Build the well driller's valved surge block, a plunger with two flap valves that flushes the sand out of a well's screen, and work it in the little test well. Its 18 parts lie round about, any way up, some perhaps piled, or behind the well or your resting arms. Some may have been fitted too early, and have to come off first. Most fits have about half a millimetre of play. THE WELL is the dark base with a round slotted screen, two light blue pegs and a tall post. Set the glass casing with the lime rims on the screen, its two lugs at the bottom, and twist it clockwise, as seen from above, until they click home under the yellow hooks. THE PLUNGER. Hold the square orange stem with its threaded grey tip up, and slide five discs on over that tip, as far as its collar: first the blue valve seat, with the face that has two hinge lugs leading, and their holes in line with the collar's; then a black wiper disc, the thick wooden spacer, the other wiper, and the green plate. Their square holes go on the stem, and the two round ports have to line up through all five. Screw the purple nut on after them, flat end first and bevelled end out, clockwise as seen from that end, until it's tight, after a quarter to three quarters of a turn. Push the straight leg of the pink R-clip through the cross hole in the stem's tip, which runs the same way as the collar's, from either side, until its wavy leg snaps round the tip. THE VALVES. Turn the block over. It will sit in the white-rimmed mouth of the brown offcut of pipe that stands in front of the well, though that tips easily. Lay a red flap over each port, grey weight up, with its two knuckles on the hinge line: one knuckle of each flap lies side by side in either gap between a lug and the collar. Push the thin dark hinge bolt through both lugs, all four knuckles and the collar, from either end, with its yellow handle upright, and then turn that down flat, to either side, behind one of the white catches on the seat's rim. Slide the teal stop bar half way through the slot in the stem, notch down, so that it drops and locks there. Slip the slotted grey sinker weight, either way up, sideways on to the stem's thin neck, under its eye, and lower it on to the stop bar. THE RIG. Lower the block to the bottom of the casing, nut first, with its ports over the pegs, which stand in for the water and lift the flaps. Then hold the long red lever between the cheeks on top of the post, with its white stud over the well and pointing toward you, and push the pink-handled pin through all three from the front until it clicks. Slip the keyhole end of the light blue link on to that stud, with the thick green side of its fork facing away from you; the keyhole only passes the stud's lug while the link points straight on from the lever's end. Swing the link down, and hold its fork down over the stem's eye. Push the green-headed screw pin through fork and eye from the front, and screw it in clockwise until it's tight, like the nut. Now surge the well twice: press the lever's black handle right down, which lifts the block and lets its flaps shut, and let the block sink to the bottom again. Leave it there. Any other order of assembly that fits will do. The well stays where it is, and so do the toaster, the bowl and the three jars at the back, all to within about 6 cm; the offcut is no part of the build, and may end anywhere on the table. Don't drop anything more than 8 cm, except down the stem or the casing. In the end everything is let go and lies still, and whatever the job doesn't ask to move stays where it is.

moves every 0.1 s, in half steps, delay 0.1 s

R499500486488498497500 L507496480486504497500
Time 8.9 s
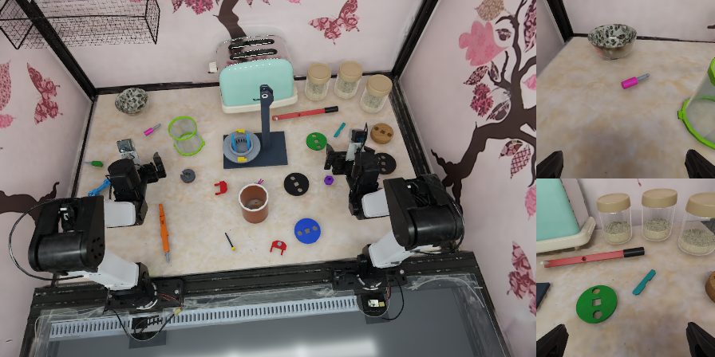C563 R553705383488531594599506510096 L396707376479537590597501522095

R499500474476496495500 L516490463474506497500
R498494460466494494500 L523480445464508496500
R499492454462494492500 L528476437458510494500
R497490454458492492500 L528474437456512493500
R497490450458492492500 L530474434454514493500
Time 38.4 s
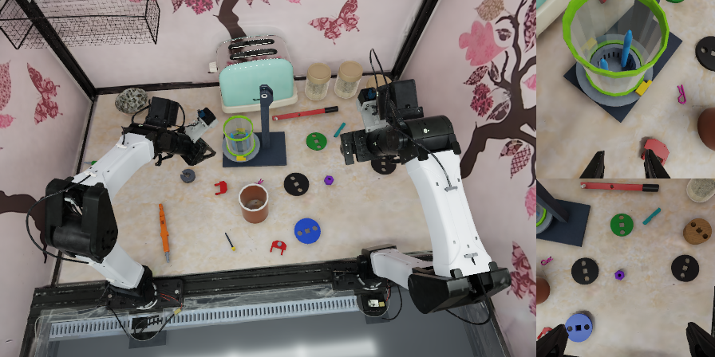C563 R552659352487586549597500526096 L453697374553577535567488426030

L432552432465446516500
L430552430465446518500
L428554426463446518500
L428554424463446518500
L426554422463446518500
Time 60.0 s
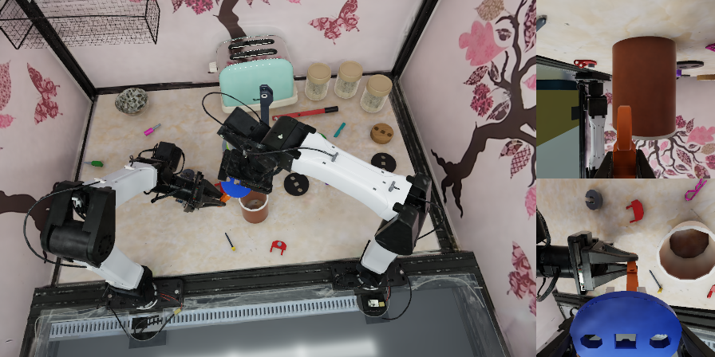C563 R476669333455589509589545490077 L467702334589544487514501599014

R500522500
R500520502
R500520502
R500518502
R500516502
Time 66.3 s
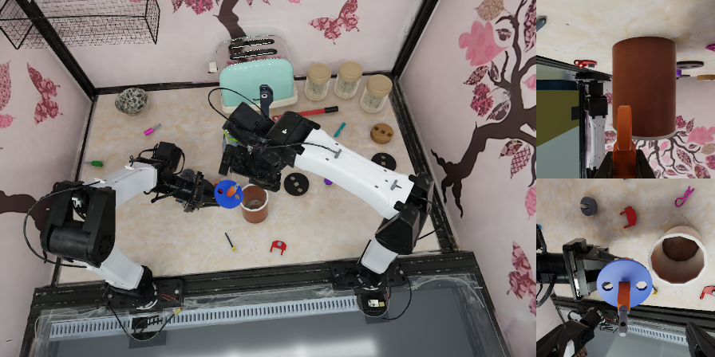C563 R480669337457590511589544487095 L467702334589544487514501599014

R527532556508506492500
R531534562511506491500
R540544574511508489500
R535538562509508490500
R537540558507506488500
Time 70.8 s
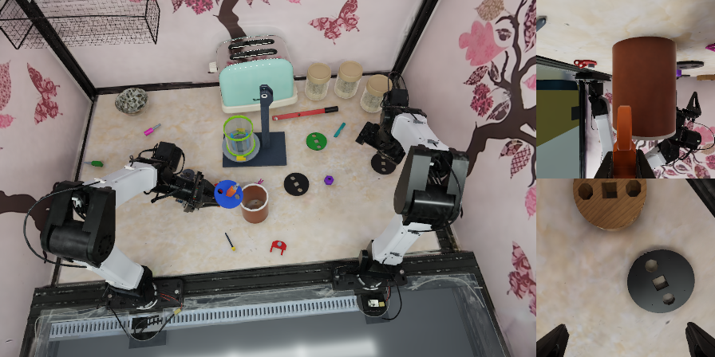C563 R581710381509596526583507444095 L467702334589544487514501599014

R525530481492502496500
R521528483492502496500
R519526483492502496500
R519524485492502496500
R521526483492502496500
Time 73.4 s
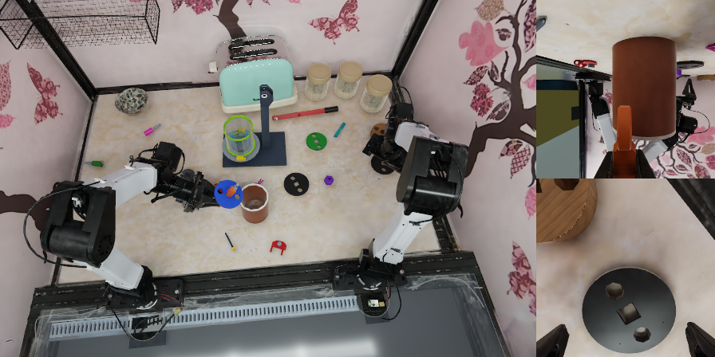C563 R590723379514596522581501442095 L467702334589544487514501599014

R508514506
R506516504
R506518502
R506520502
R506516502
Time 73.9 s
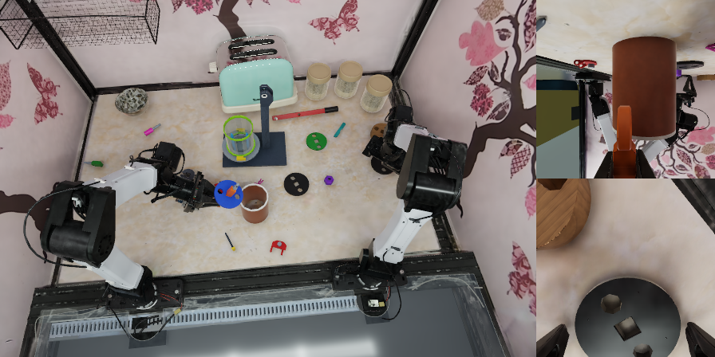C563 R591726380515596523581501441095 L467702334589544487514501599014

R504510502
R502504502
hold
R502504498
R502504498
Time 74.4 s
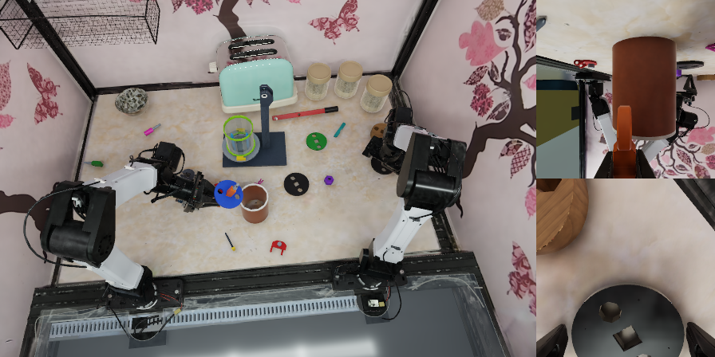C563 R591727381515596523581502441095 L467702334589544487514501599014

R502504498
R500504498498500500460
R500504496498500500460
R500504494498500500460
R500502494498500500460
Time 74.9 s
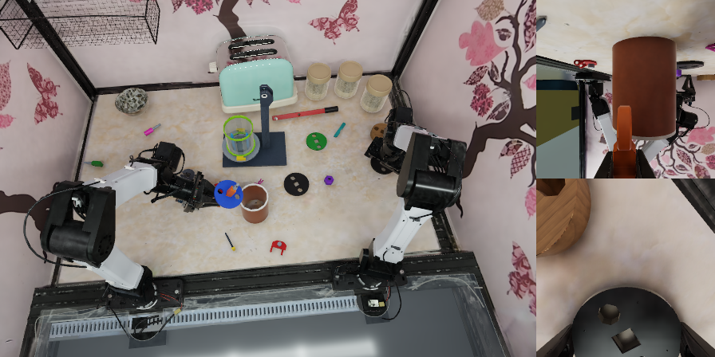C563 R591727381515596524581502442081 L467702334589544487514501599014

R500502494496500500460
R500504494
R500502496
R500502496
R500502496
R500502496
R500502496
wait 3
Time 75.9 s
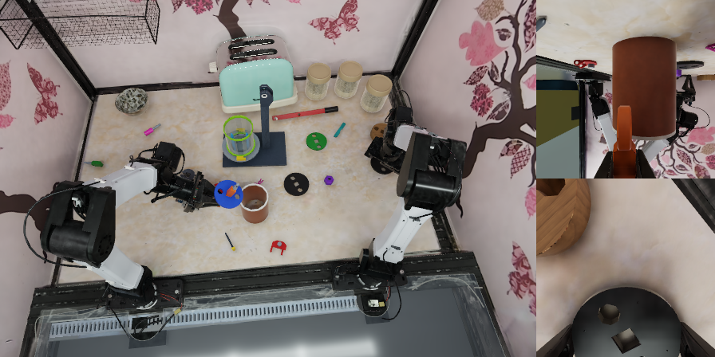C563 R591727381515596524581502442081 L467702334589544487514501599014

hold
R498478494
R498456492
R475430483500492504490
R453404481506482506490
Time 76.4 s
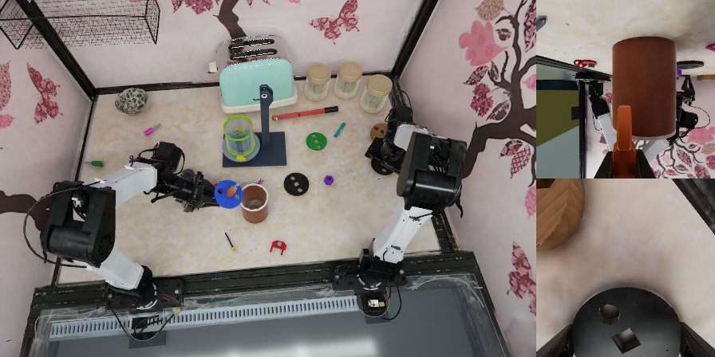C563 R591727379515597520581499442081 L467702334589544487514501599014

R433394484514474509490
R416394491521468511490
R406412489523466513490
R425440488517474513490
R427444486517474513490
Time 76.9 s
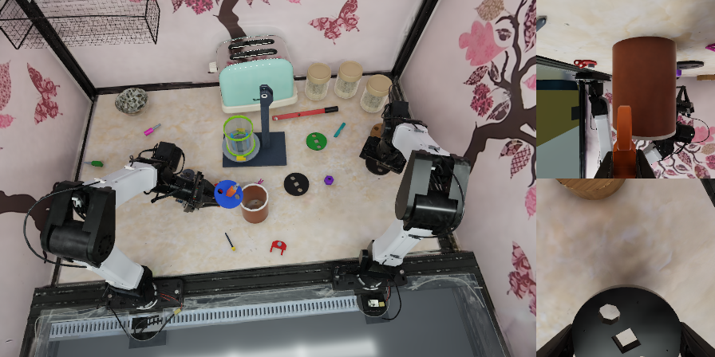C563 R581714372510597521589501454081 L467702334589544487514501599014

R425438488519472513490
R413428483521468513490
R428434494521474513490
R430434492521474513490
R427438488519472513490
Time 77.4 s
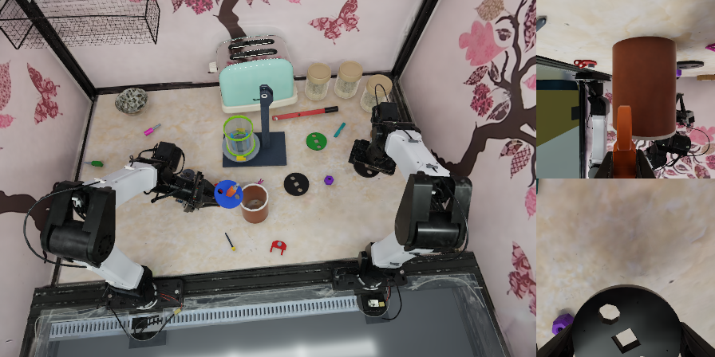C563 R570707367503597525595505469081 L467702334589544487514501599014

R413432481521468513490
R428438490521474513490
R429438488519476515490
R425440484519474515490
R411432479519468515490
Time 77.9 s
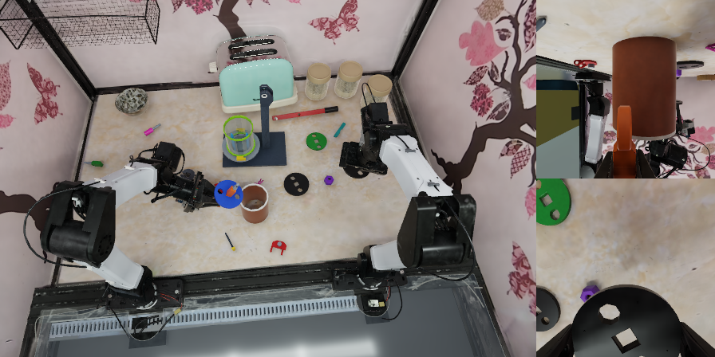C563 R559701363497596528598508484081 L467702334589544487514501599014

R427436488521474515490
R429432488521476517490
R425428488521474517490
R409416485525468519490
R426422494525476519490
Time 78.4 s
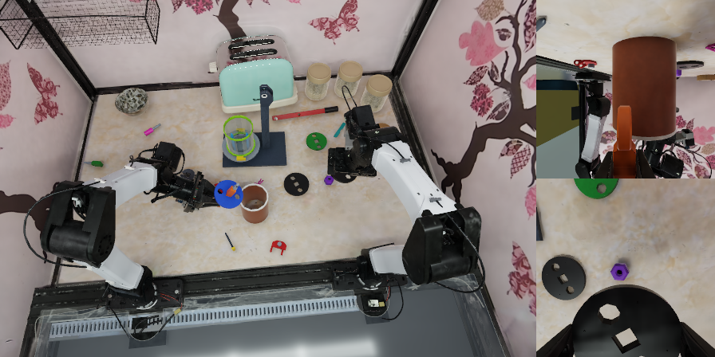C563 R547696357490595528599510501081 L467702334589544487514501599014

R426420496525476521490
R422420492523474521490
R407412485525468521490
R422418490525476521490
R411408483525472523490
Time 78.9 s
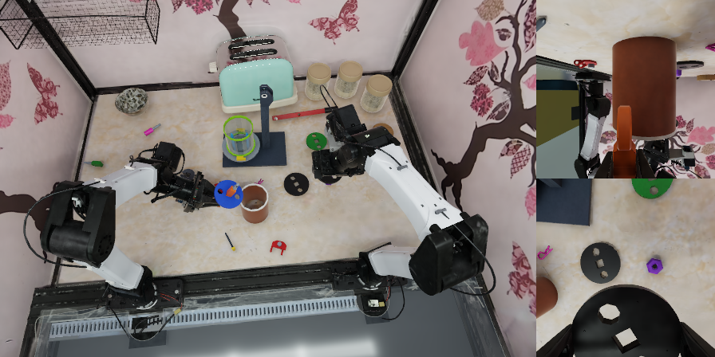C563 R535688353481594530597513519081 L467702334589544487514501599014

R393400476525466525490
R381396471526460528490
R389402472524464529490
R404412470518470527490
R427426480515478525490
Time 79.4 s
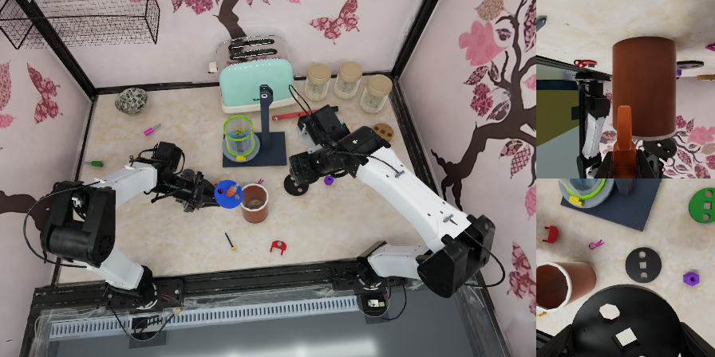C563 R518677346469590532589515544081 L467702334589544487514501599014

R423428480514478527490
R417434477514474527490
R402430468514468527490
R392424468516466529490
R390422470518466531490
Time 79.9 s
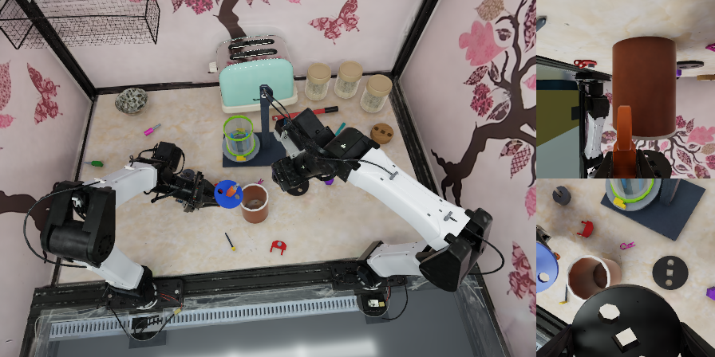C563 R507673341462588529581516557081 L467702334589544487514501599014

R392424470518466533490
R396426470516466533490
R403426474516468533490
R411428477516470533490
R421430479514474531490
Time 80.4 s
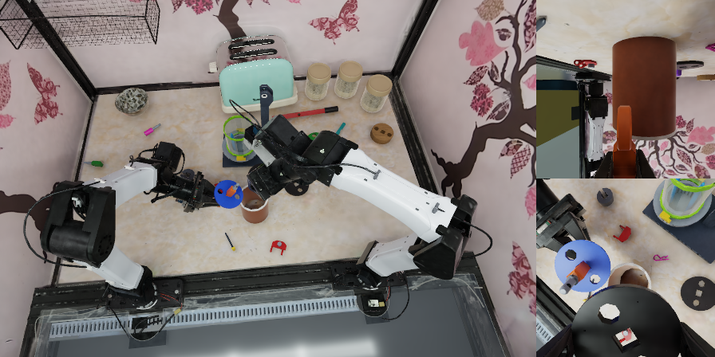C563 R492670335454585524568517571081 L467702334589544487514501599014

R429430482512476531490
R441440487510482531490
R449450489508486529490
R457456489508488527490
R459464490506490526490
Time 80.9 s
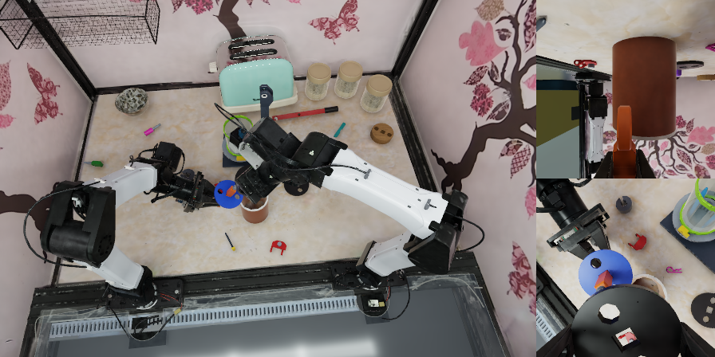C563 R486668333450584522561517577081 L467702334589544487514501599014

R461470490507490524490
R461474490505492524490
R463470490505492522490
R464466492505492524490
R468462494505492524490
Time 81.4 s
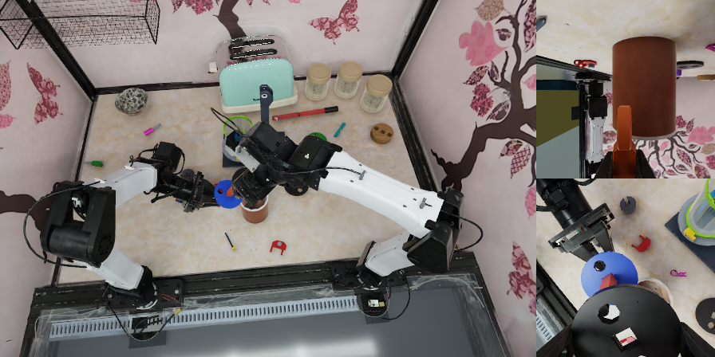C563 R484670333449583521560516579081 L467702334589544487514501599014

R470460492505494524490
R472458492505494522490
R472458492505494522490
R472458492505494522490
R474460493505494522490
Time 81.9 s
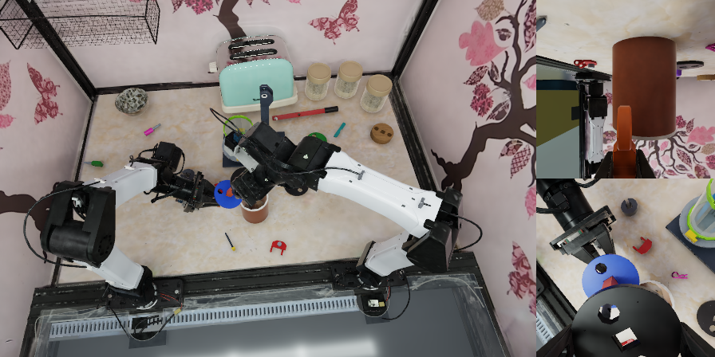C563 R482670333447582521559517579081 L467702334589544487514501599014

R482464493503496518490
R490470495503498514490
R496480498502500508490
R498492500
hold
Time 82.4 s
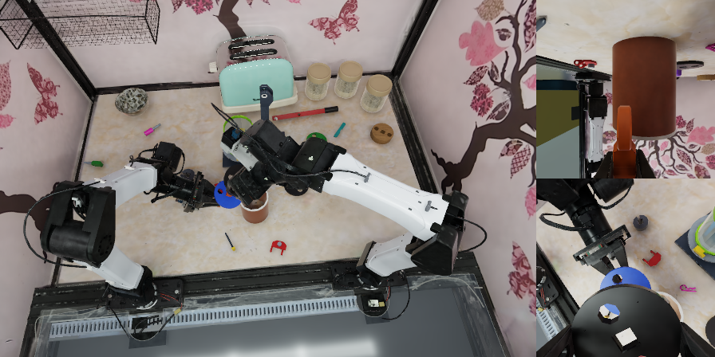C563 R480665332440577522555521581081 L467702334589544487514501599014

hold
hold
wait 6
R498508498
R496514496
R492520498
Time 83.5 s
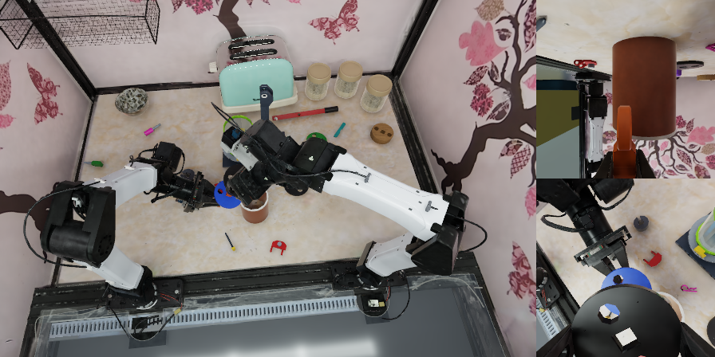C563 R479665332439577521555521581081 L467702334589544487514501599014

R492526502
R490526505
R488524505
R490522505
R490524505
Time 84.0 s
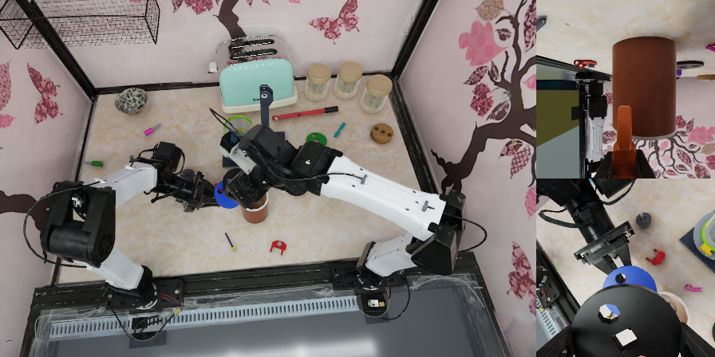C563 R478668331439577520555522581081 L467702334589544487514501599014

R490526507
R490524507
R492520506
R494516504
R496514504
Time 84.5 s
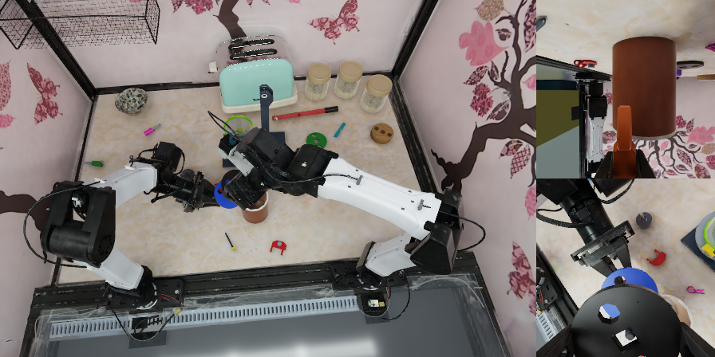C563 R477670331439577521555522581081 L467702334589544487514501599014

R498514504
R498514504
R498512504
R498506504
hold
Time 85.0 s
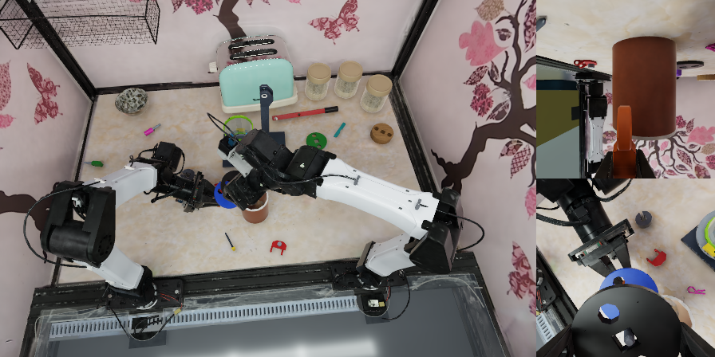C563 R477672331440577521555522581081 L467702334589544487514501599014

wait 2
R500504502
R498510504
R496514504
R494516506
R490518505
